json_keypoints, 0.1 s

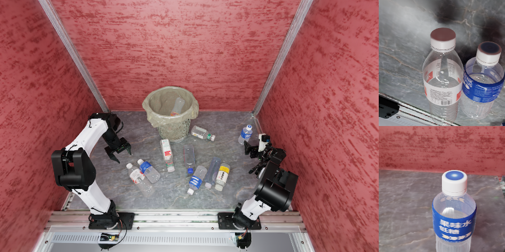R 370 -426 146, 97 17 -18, 17 -99 -2, 87. L 268 276 148, -24 -21 -95, 69 -73 -1, 59. Camera -126 -60 885, 64 -1 -77, 0 -100 1
{"right": {"points": [253.6, -446.6, 166.9, 360.8, -373.4, 146.5, 379.0, -478.8, 144.6]}, "left": {"points": [296.6, 301.2, 261.4, 295.3, 247.1, 147.3, 241.2, 304.5, 148.0]}}

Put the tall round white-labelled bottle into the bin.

{"right": {"points": [253.3, -444.5, 166.8, 360.3, -372.4, 144.9, 378.4, -475.3, 144.1]}, "left": {"points": [298.0, 301.8, 259.5, 297.3, 247.6, 145.4, 243.6, 304.9, 145.6]}}
